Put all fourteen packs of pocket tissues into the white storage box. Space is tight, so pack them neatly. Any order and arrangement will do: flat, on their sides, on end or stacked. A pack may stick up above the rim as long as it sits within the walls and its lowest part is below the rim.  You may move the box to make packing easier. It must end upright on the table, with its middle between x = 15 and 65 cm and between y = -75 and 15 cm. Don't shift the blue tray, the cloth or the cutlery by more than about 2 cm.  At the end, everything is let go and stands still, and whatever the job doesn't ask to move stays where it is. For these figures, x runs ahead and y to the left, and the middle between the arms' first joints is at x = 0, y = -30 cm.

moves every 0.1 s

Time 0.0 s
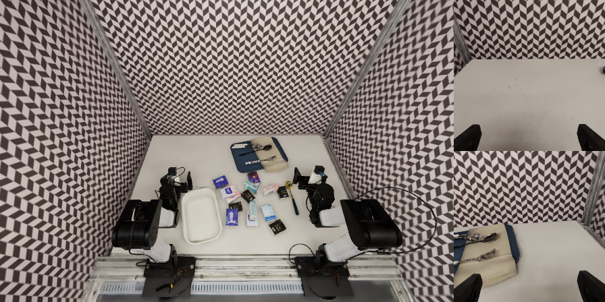C551 R593688378501509600600505498089 L440694377499519598600501501089

R499494495496499499500 L508493495496500500500
R497487490492497498500 L517485491493500500500
R495476481487495497500 L530474483487500500500
R493474476482493496500 L535473478481498500500
R491482469472491495500 L540480470472496500500
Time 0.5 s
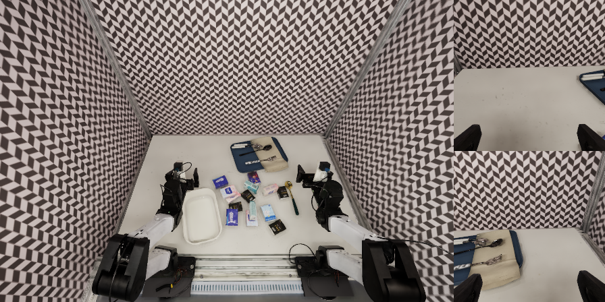C551 R592673372498512599600503502089 L453678372505520598600500495089

R490495462464489494500 L540492462464494502500
R488505453457488493500 L541502453458493504500
R487509444454487493500 L539503446456492506500
R485510436453486493500 L537502440457491508500
R486509430454486493500 L534502437458490509500
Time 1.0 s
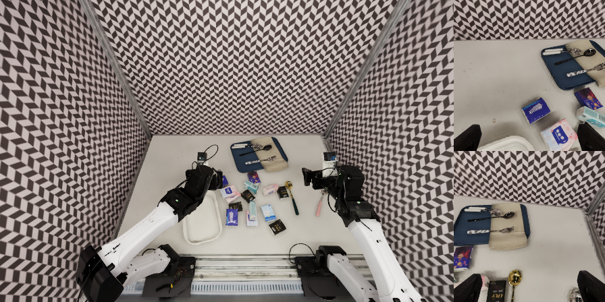C551 R589661361490543590599497513089 L478665360511552585599494490089

R486512427456487493500 L529504436461489511500
R487513426458487494500 L524503436463489511500
R488513428461488494500 L518502440468489510500
R488513432464488495500 L514501444471490509500
R490511440470490496500 L509503450476492508500
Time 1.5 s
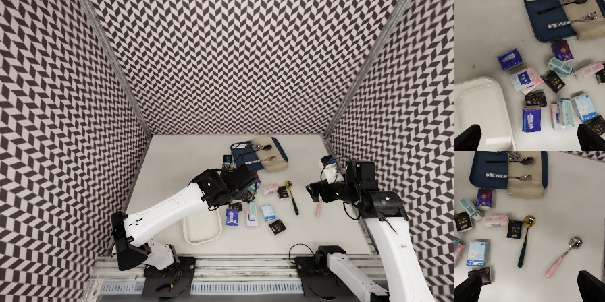C551 R585658338484579559596498529089 L501661338506583556600496495089

R493508448476492496500 L507503457479494508500
R496507463484495497500 L497505470485495507500
R499505476490497498500 L491504482490495506500
R501503485494499499500 L487504489494496505500
R501500491497499499500 L489502493496498505500
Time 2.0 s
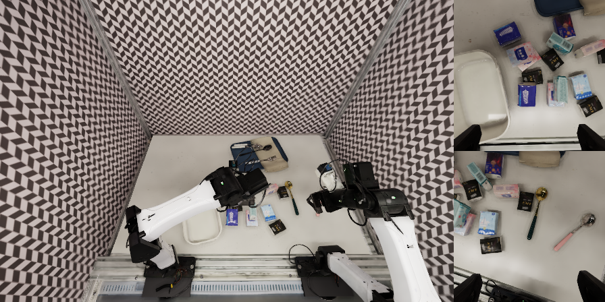C551 R583661328483588545594501534089 L504661331502590544600498500089

R501498494 L492501495498499504500
R501498495 L493500496498499504500
R501498497 L495500497499499503500
R500499498 L497500498
L498501499
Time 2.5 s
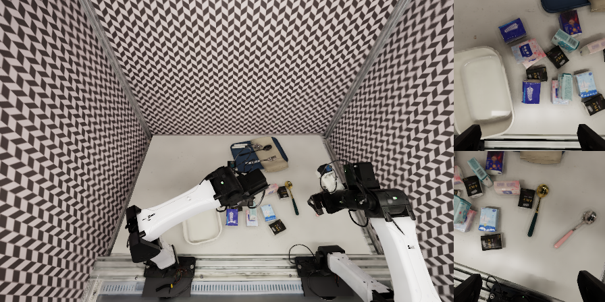C551 R584661327483588544594501535089 L502661330499590543600500501089

hold
hold
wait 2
L501505500499507501500
L502510499498513503500
L503522498496527506500
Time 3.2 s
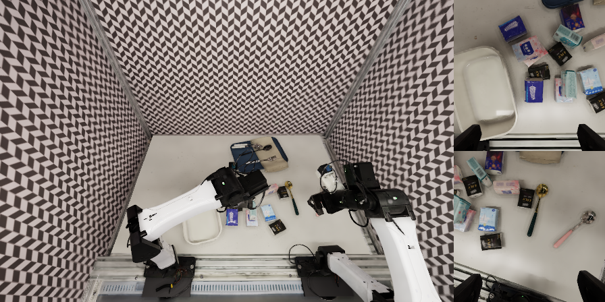C551 R584660326483589544594501534089 L502663329498591542600503497089

L504529496494538507500
L506533495494548508500
L509532497494554508500
L513534497497559509500
L514536497498561510500
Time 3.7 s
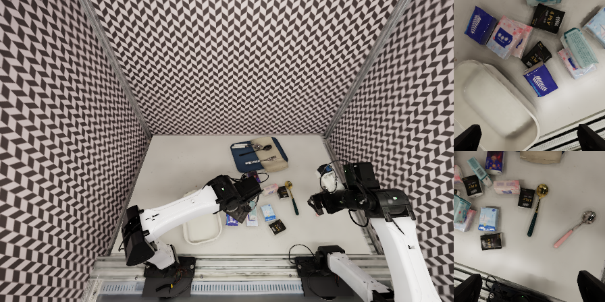C551 R584660326483589543594501535089 L502680326501595530579518441089

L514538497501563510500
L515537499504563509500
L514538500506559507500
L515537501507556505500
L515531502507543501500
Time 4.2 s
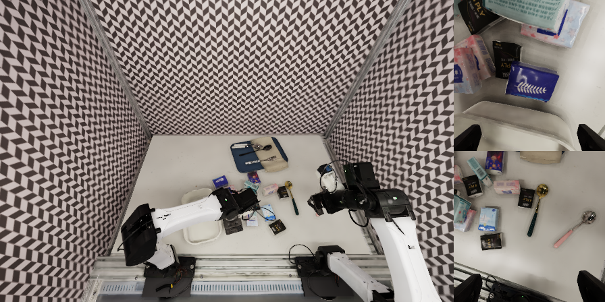C551 R584660326483589543594501535089 L502698323503596527519526405089

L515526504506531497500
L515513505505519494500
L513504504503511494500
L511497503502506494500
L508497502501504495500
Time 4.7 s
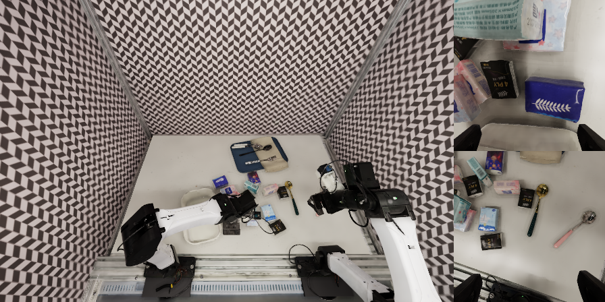C551 R584660326483589543594501535089 L504704324508595530500530405089

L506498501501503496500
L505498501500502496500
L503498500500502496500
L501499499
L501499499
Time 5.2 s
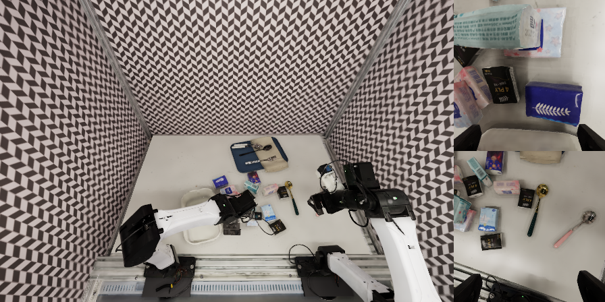C551 R584660326483588543594501535089 L505704324512595530499530405089

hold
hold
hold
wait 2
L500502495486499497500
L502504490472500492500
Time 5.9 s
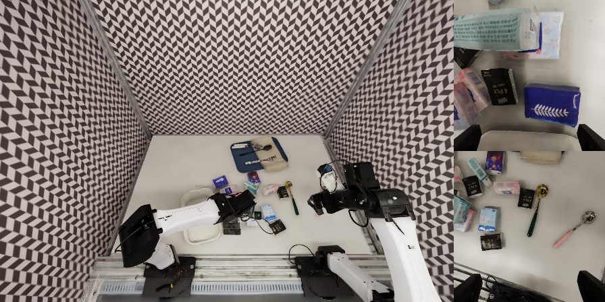C551 R584660327483588544594501535089 L506703324515595528499528404089

L503514489471501492495
L507523485474503493495
L507526483483505496500
L507525486489505497500
L505518491494503498500
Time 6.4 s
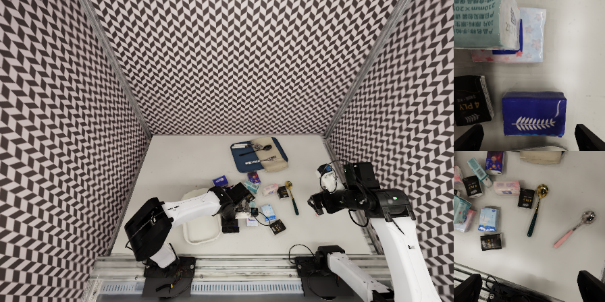C551 R584660327483588544594501535089 L506710321522598502501502400085

L504512496497502499500
L503509498
L502508497
L501508497
L500508496
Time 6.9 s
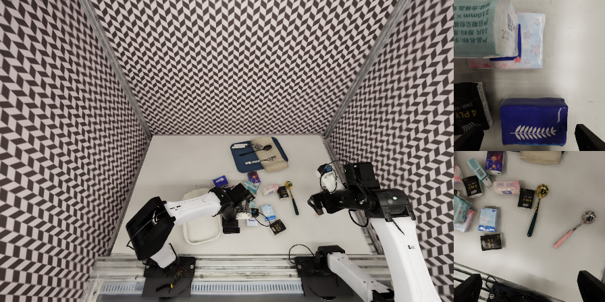C551 R584660327483588544594501535089 L507712322523597502500502400085

L499511496497501501500
L499513496497501501500
L499516496497501501500
L500517497
L500518497
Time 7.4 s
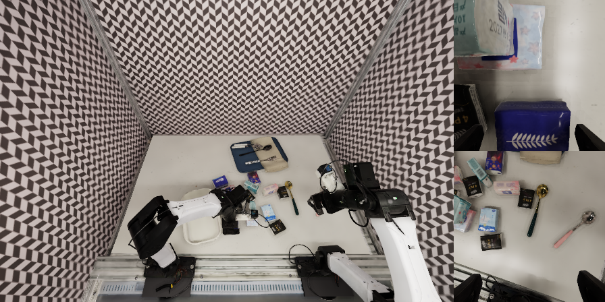C551 R584660327483588544594501535089 L506715321523597501500501400085

L501518497
L501515498
L501512498
L501509498
L500508497
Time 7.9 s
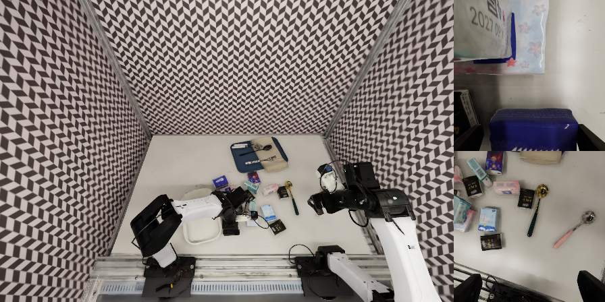C551 R584660327483588544594501535089 L507718321524597501500501400085

L499508497
L499507496498501502500
L498507497497501502495
L498507498497501502495
L499506498498500502473
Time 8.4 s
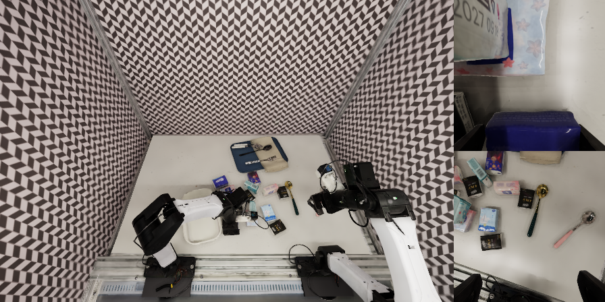C551 R584660327483588544594501535089 L507720321523597500500500400075

L500502499499500501475
L500500500500500500487
L500500500500500500493
L500500500499500500493
L500500500499500500493
L500472499
L500444499
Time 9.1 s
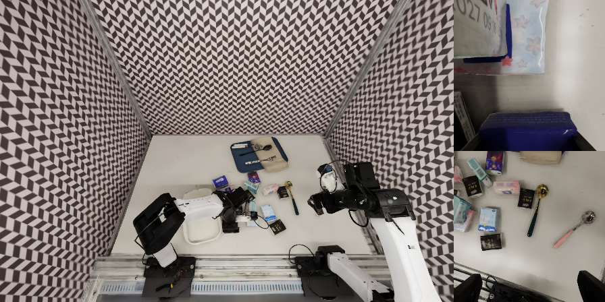C551 R584660327483588544594501535089 L506718321522598499500499400063

L499424502
L496416503501499499490
L474435508499495501490
L454455514497492504490
L435476526496488505490
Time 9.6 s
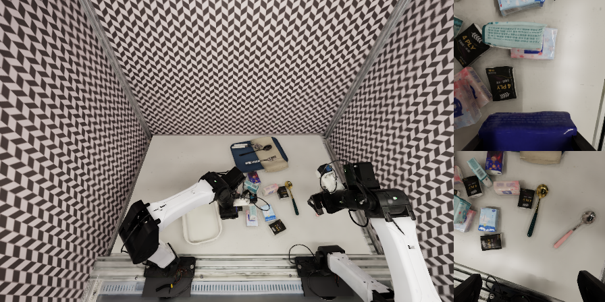C551 R584660327483588544594501535089 L502693329525597503508501400063

L430484534497487504490
L438499533499490501490
L448510530500492500490
L469522516
L486529506
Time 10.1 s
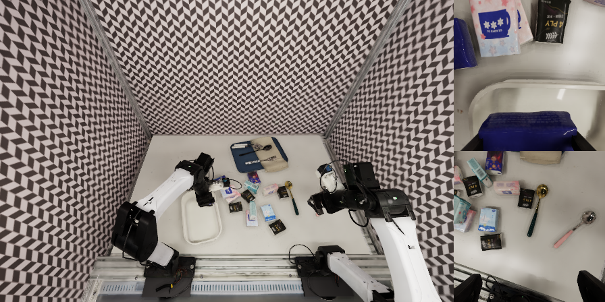C551 R584660327483588544594501535089 L478697341520598503526498404063

L500521502502504498490
L504510504502503498490
L505500505503502498490
L504499503
L503499501
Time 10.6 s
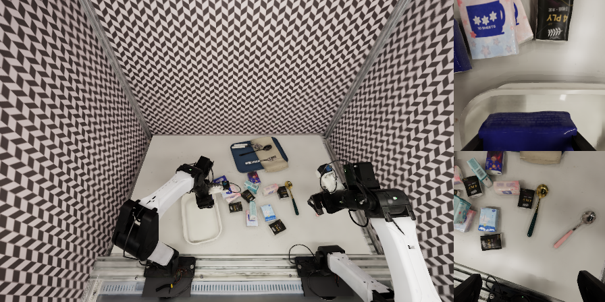C551 R584660327483588544594501535089 L478701342521598504524499403063

L502499500
hold
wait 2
L500510498
L500520497500501499490
L500528497
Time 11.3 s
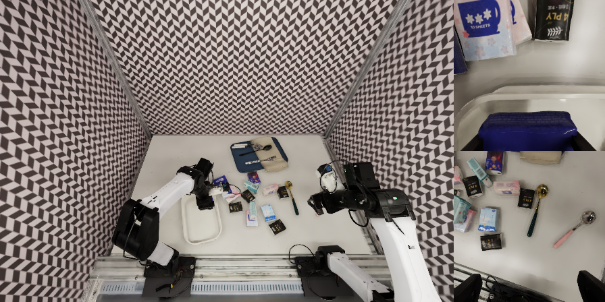C551 R584660327483588544594501535089 L478705341522598504523498403063

L501529501
L503527505
L503526506
L503522506
L503519505
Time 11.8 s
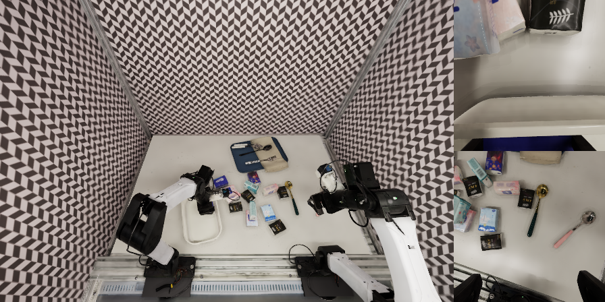C551 R584660327483588544594501535089 L478715340522598503522498403063

L503514505
L502511504
L501507503
L501505502
L500504501
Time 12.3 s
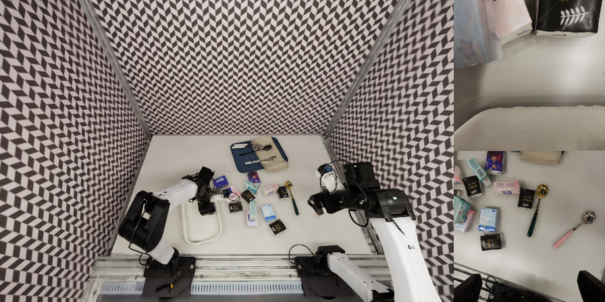C551 R584660327483588544594501535089 L478718341523597505522499403063

L500503499
L500503499
L500503498
L499503499499499501516
L499502499499499500516
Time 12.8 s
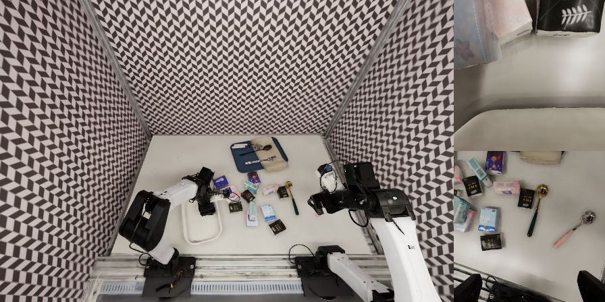C551 R584660327483588544594501535089 L478719341523597504522499403072

L499501499499499500511
hold
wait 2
L500470500
L501440500
L506422506501499501500
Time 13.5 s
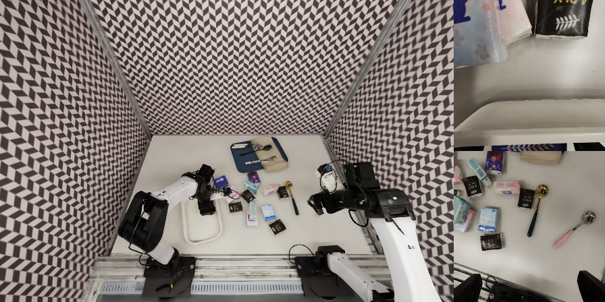C551 R584660327483588544594501535089 L479711343523597505522499403078

L509417507501499501500
L521441510496496507500
L532463515493494512500
L540490524491492515500
L540507530492490517500
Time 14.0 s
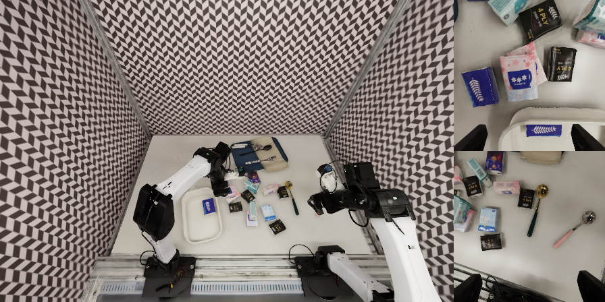C551 R584660327483588544594501535089 L496692354519598504524499403078

L522519522494490514500
L509524513498491511500
L496515503499494508500
L495505503501496505500
L497501503502498504500
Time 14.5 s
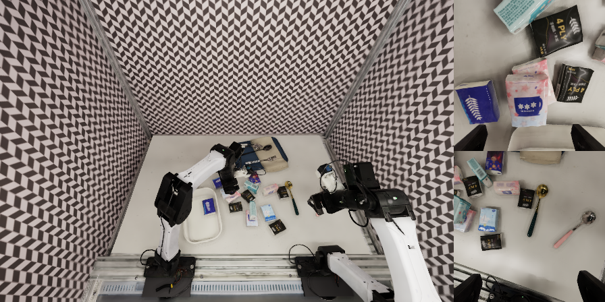C551 R584660327483588544594501535089 L501699358510599500531497405078

L497500502502499503500
L497500502502499503500
L498500502502499503500
L498500502502499502500
hold
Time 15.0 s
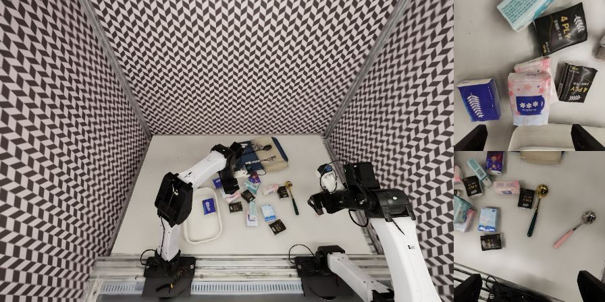C551 R584660327483588544594501535089 L500699359508600501532499405078

hold
hold
hold
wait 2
L499510498
L498522496500501501500
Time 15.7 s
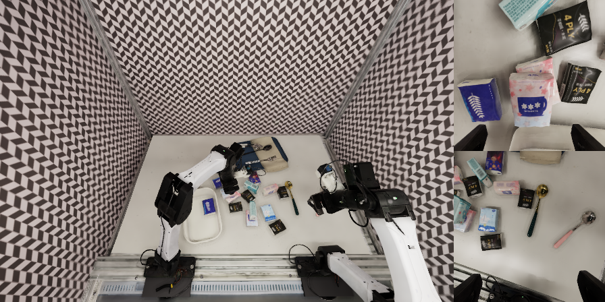C551 R584660327483588544594501535089 L499701358507600501532499405078

L499528497
L502526501
L504521505503501498500
L504521505
L504517505
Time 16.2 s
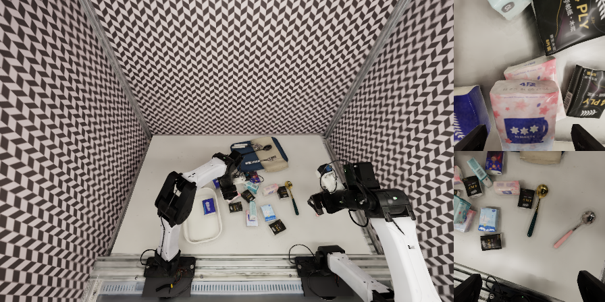C551 R584660327483588544594501535089 L499711357506600501532499405078

L503514505
L502510504
L501507502
L501505501
L500504501
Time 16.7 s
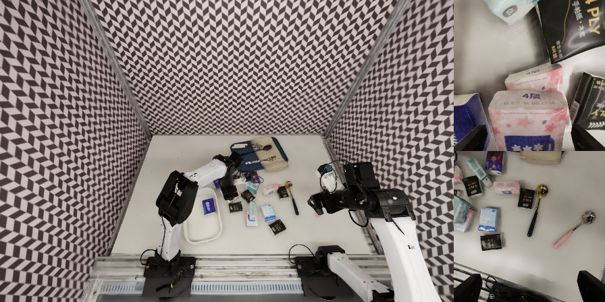C551 R584660327483588544594501535089 L499713358507600503532500405078

L500503500
L500503500
L499503500
L500503500
L500502500499500500460
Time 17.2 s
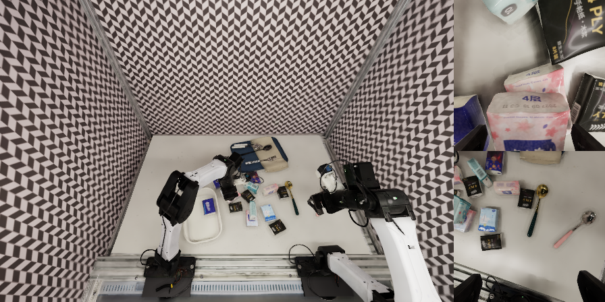C551 R584660327483588544594501535089 L499714358507600502532500405068

L500500500500500500460
L500499501500500500476
L500499501500500500493
L500499500500500500493
L500499501500500500493
L500469500
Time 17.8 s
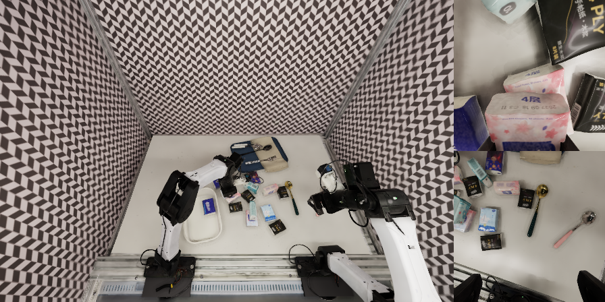C551 R584660327483588544594501535089 L499714358507600502532499405042

L500440500
L491428493
L479431481500502500490
L452452457498503501490
L436465445498505501490
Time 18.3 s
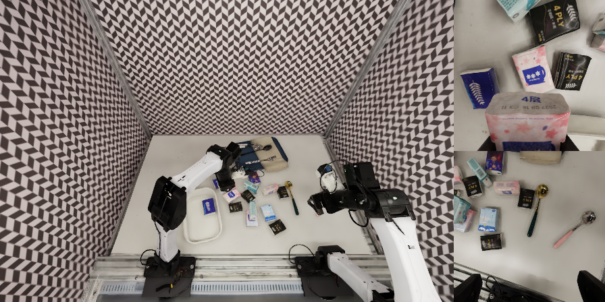C551 R584660327483588544594501535089 L497695356508600504530501405042

L423481438498506501490
L425488439499507500490
L435503445500508499490
L442515450500508498490
L464526466500508498490
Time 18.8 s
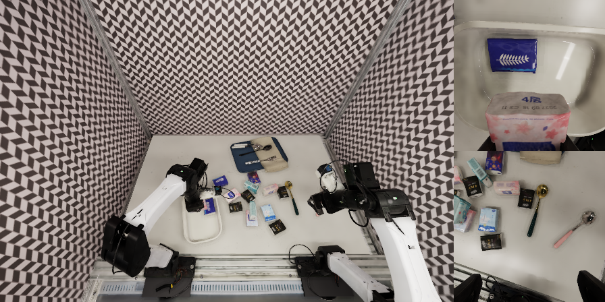C551 R584660327483588544594501535089 L464695330505600500527499404042

L483532483501507497490
L500522498502506496490
L505510505504503496490
L506500506504502496490
L505499503502501496490
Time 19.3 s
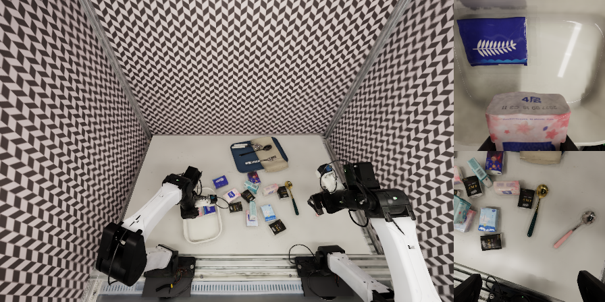C551 R584660327483588544594501535089 L461701328505600500522499402042

L504499500501501497490
L503499499
L502499499
L501499498
hold
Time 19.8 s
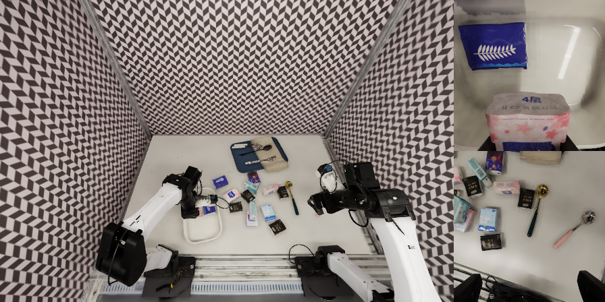C551 R584660327483588544594501535089 L462702328507600501520499402042

hold
hold
hold
hold
hold
R512502500 L499512499
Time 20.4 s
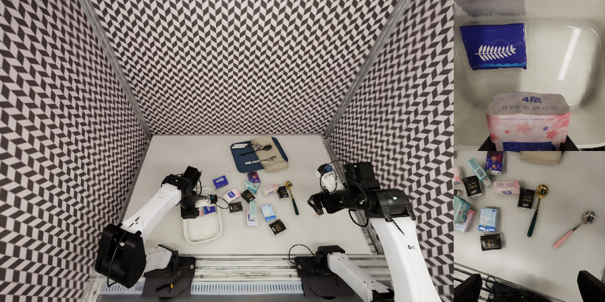C551 R584660327483588544594501535089 L462701328508600501521499402042

R524504500500499500500 L498523498500499502490
R542508500500498501500 L499530499
R548513498499492502500 L501529504
R549517499498487503500 L501527508
R545518500499482504500 L501527508
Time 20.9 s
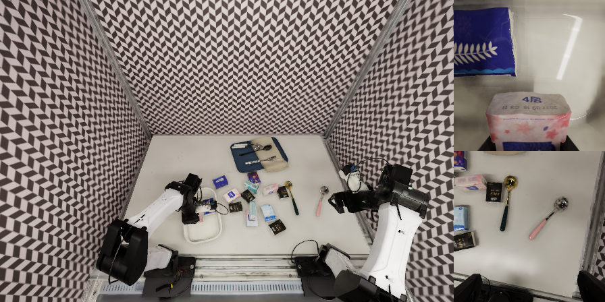C551 R607664327489589544597501524089 L461712325507600499521498402042

R533513501502482504500 L501524508
R523507501504483503500 L501521508
R508498501505486501500 L501515508
R499494501505490501500 L501512507
R493494501504493502500 L500508505
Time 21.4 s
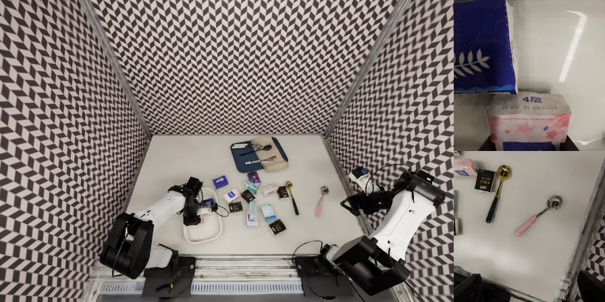C551 R617668328482589542593502536089 L461718326507600501521499402042

R493496499502496503500 L500507504
R493496499501498503500 L499505503
R493497499501499504500 L499504502
R495497499501500503500 L499504501
R496498499 L499504500
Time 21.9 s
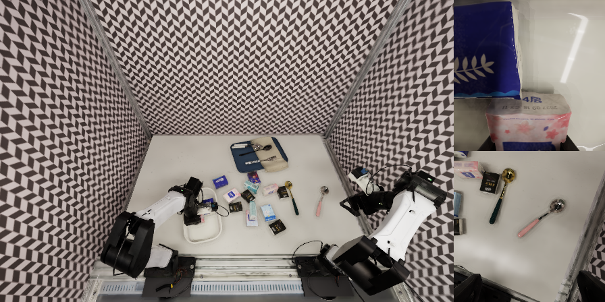C551 R615667328480588543592502539089 L462719327508600502521500402042

R498499499 L498503500499499502524
L498502500500499502524
L498501501500499501516
L499500501
hold
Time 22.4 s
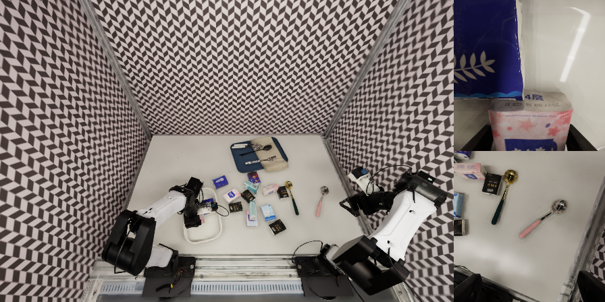C551 R615667328479588543592503539089 L461720327506600501522500402065

hold
L501470500
L503440499500501500500
L516426499501507497500
L527428493501512495500
L547453479496521493505
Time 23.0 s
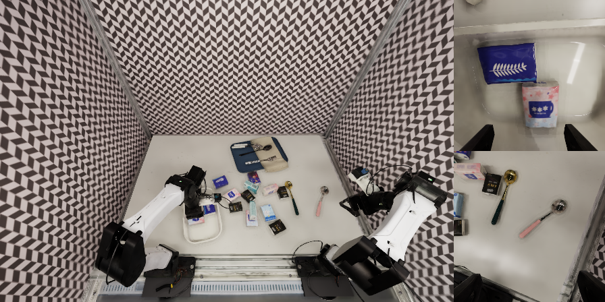C551 R615667328479588543592503538089 L466701331509599508517506402065

L564470474493528491505
L580483475493533488505
L588489480493535485500
L592492484493536483500
L597490487494537481500
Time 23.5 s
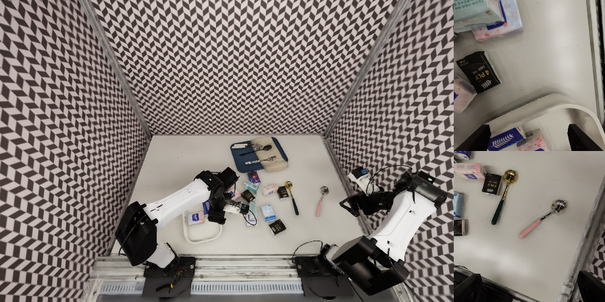C551 R615667328479588543592503538089 L495696323518598493475498403071

L599489488493539480506
L600488486491540480506
L598489485489541481506
L594489481487541483500
L583495477485540486500
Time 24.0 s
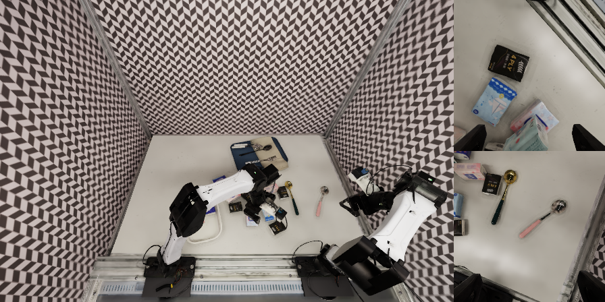C551 R615667328479588543592503538089 L540695322529591471429501429080

L573500474484538489500
L544511475486529493500
L520520476487521497500
L496513478489513501500
L497499486492507499500
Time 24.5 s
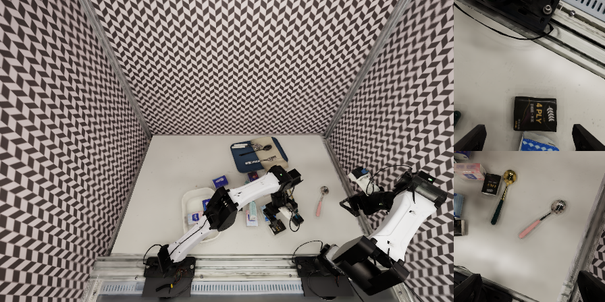C551 R615667328479588544592503538089 L556703318523586455412499452080

L499492489494505497500
L501491491495503497500
L501491492496503497500
L501492492496502498500
L501494493496502498500
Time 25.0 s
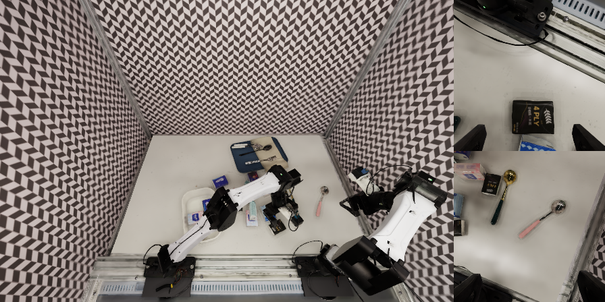C551 R615667328479588544592503538089 L556702317524585452411499454080

L500497495497501499500
L500500497
L500501498
hold
hold
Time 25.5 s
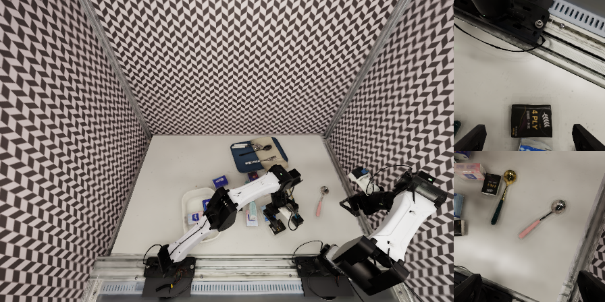C551 R615667328479588544592503538089 L556700316524583450411499455080

hold
L500502501
L500502501
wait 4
L499502501509500504500
L499504501516500508500
